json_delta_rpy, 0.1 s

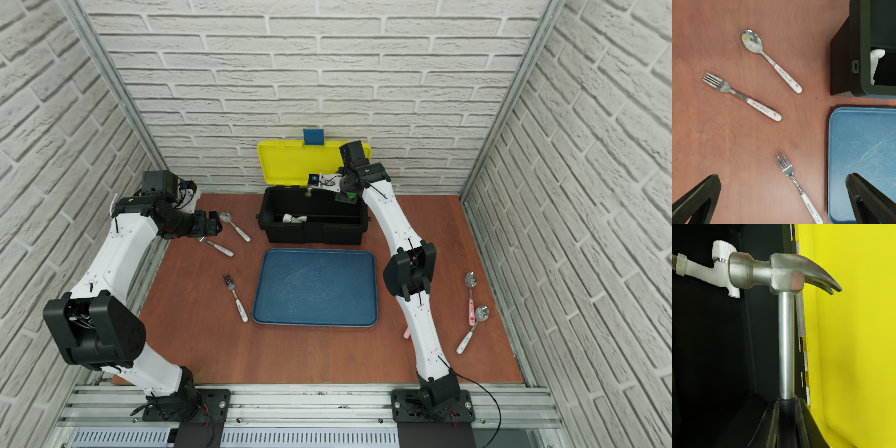R 569 -70 211, 58 31 -75, 81 -11 57, 14. L 398 313 220, 47 -11 -88, 0 -99 12, 90. Camera -121 -58 895, 62 -1 -78, 0 -100 1

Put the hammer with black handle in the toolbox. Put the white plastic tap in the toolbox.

{"right": {"grip": 0.00}, "left": {"position": {"x": -0.2, "y": -0.3, "z": -0.2}, "rotation": {"roll": 0.2, "pitch": -0.1, "yaw": -0.2}, "grip": 1.00}}
